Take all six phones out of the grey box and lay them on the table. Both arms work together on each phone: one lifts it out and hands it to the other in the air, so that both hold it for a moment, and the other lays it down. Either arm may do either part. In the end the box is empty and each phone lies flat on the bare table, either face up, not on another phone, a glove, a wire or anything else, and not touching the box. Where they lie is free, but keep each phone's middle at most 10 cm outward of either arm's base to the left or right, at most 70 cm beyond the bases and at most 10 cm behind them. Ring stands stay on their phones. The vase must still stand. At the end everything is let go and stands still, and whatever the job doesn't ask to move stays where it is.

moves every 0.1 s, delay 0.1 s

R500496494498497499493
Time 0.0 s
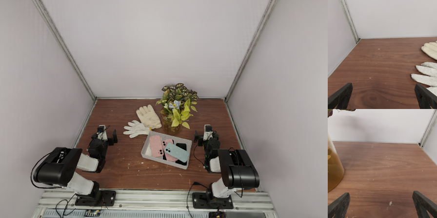C549 R560697369503527596600498498094 L403694372488520597599510511095

R500493488495494498493
R496485476492488495500
R489483466488483494500
R487497471486485495500
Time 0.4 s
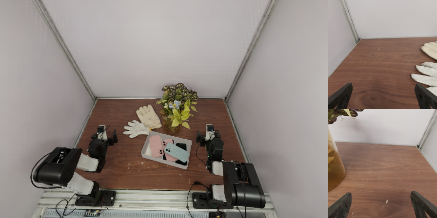C549 R562688364499527596600494503088 L403694372488520597599510511095

R481508469481483495500
R478513466478482495500
R481510468480484495500
R475500467484483495500
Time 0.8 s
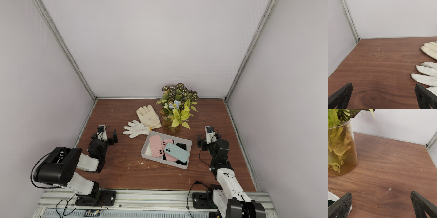C549 R558687357489538592598490516088 L403694372488520597599510511095

R470503467481481494500
R462508468479479493500
R455508470480477493500
R453510473480477492500
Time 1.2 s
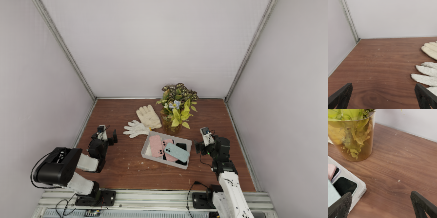C549 R549685349477552582593488534088 L403694372488520597599510511095

R457511474480479492500
R460510478482481491500
R463511479483482490500
R466511482484482490500
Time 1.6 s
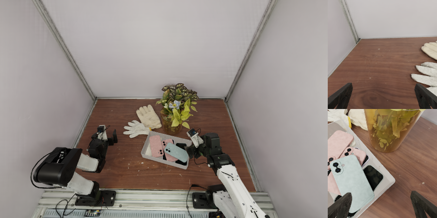C549 R534688343462569562581492558088 L403694372488520597599510511095

R470508486485483491500
R482504492490488494500
R485505494491488494500
R486506494491487494500
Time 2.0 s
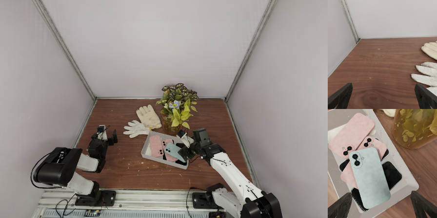C549 R525693339460581543569496572088 L403694372488520597599510511095

R483504495492486495500
R484504495491486496500
R486502494491486497500
R486501494491486498500
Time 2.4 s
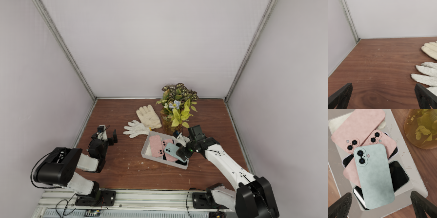C549 R521696340461587530561500580088 L403694372488520597599510511095

R488500493493488499500
R489501492491486498500
R489501492488483497500
R489500493489484497500
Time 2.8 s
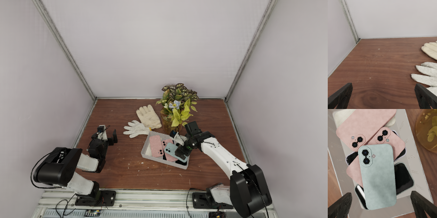C549 R519697340462591519552504586088 L403694372488520597599510511095

R492501491489485498500
R495500487490486498500
R496498489492489499500
R497498490494493500500
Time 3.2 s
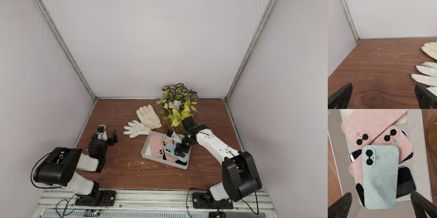C549 R518698341464593507542509590088 L403694372488520597599510511095

R497497490495495501500
R496496491496497502500
R496496493496497502500
R496496494497498502500
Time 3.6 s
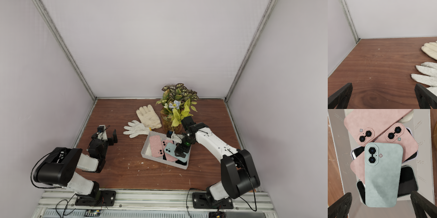C549 R518698340464593505540510591088 L403694372488520597599510511095

R496497495497498502500
R497498495
R498499497
hold
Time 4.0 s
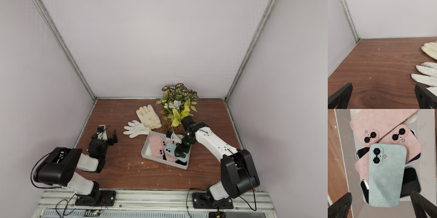C549 R517697338463593502538513591088 L403694372488520597599510511095

hold
hold
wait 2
R496510505501504495500
R493518509500507492500
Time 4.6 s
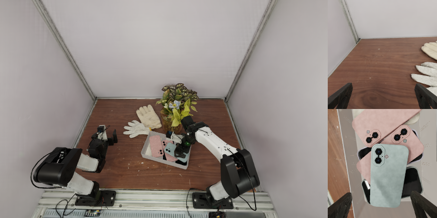C549 R517697338462593501538514592088 L403694372488520597599510511095

R494520511501508491500
R498520513502508493500
R500516514504507496500
R500516512504505497500
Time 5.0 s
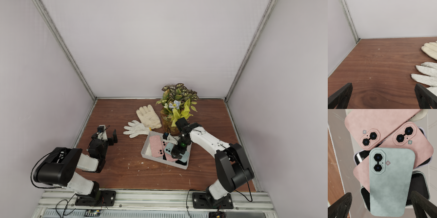C549 R514703339468595500541514590088 L403694372488520597599510511095

R501517508503504497500
R502517505502503497500
R503516504502503497500
R503515504502503498500
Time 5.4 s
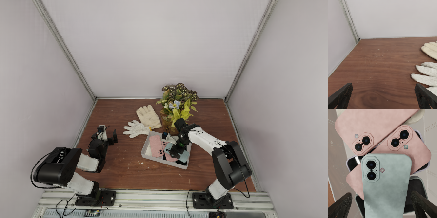C549 R512706341468595502543512590088 L403694372488520597599510511095

R503515503501503498500
R503515503501503497500
R503512502501503497500
R504509501501502497500
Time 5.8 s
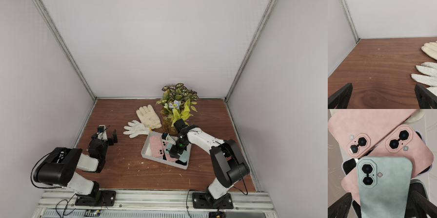C549 R512708341468595502543512589088 L403694372488520597599510511095

R505507501501502498500
R506507501501502498500
R506507501501502497500
R506507500501502497500
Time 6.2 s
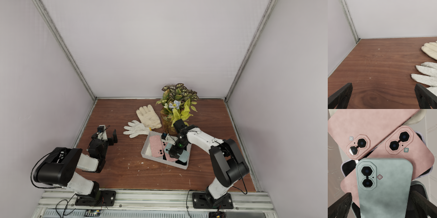C549 R511709341468595503543512589088 L403694372488520597599510511095

R505506500501502498500
R504504501
R502501502
R501499502
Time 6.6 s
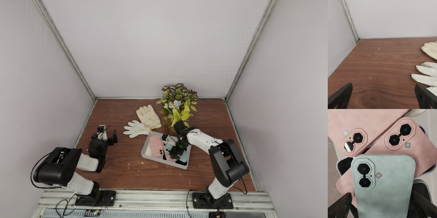C549 R513711341470595503544511589088 L403694372488520597599510511095

hold
hold
hold
hold
R500499499500500500460
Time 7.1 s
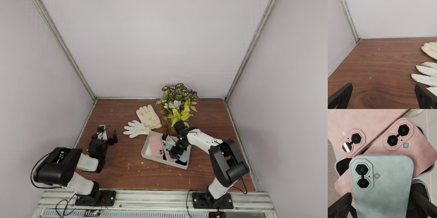C549 R513711341470595504545510589088 L403694372488520597599510511095

R500499500500500500460
R500499499500500500460
R500499499500500500460
R500499499500500500460
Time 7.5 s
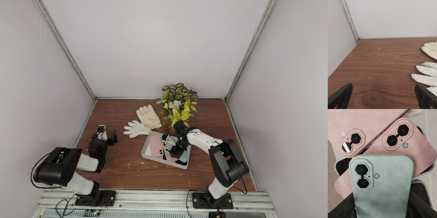C549 R513711341470595504545510589074 L403694372488520597599510511095

R500489500 L500497500498502497500
R500479500 L500494500496504494500
R500464500 L505490500494507490500
R499451501 L510489502491510487500
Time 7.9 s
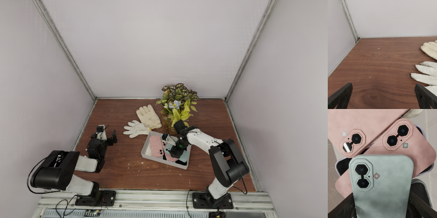C549 R513709341471596503545511589074 L403691372490521597599507509095

R500451500 L513496501489511487500
R500450497499502503490 L520503499486513485500
R501452492495504505490 L525507497483514483500
R501461491495504505490 L523506497486512485500
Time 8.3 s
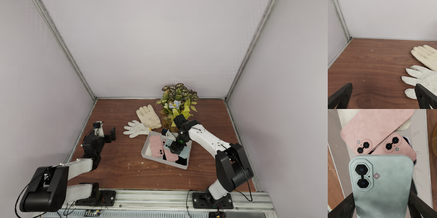C549 R512697342470595504545510588074 L406687372500527596600497500095

R495471493493506511490 L528501496486512484500
R489481493490509516490 L534499494485512483500
R480484492488511520490 L541494492484514481500
R472484490488513523490 L545490490485515479500
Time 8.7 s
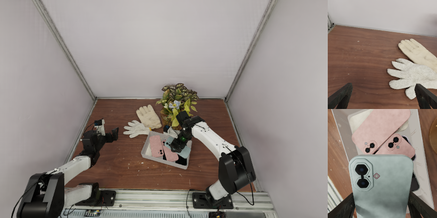C549 R512690340462593500552521583074 L414686372517539590598481490095

R467484487488513524490 L546492486484515478500
R465481486489514525490 L546494482483515478500
R463476489490514527490 L546492479483515478500
R461473490490513527490 L546488476484515478500
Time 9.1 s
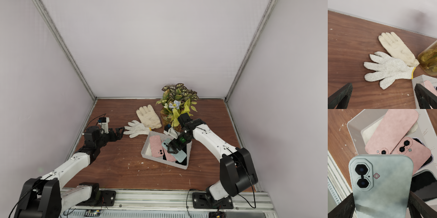C549 R506690336447585496559540570074 L427684368538546580590460481095

R461472490490513528490 L545486473485515479500
R461472491490513527490 L545485470485515479500
R469474495494509522490 L533487476489511484500
R470472497495508522490 L531487475489511484500
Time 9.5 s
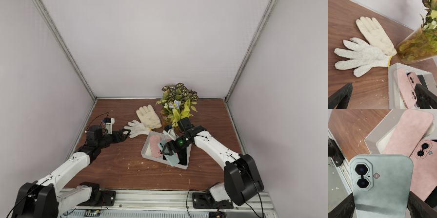C549 R499688332434575497561556557074 L438682361554548569579444477095

R471471499495509523490 L532485472489511484500
R474474497496507521490 L529485475491510486500
R475472498496507522490 L531484471491511485500
R474469500496507522490 L531485468490510485500
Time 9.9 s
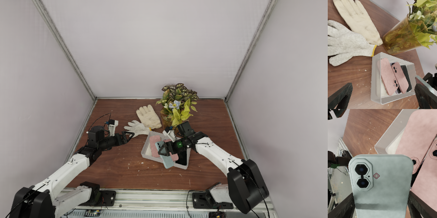C549 R494686330424565500559568545074 L446679354566546559569432476095

R476470500497506521490 L529487469490510486500
R477467500497507522490 L528489465489511485500
R477466500497508524490 L527493463486511484500
R480467501499506522490 L524495467488510486500
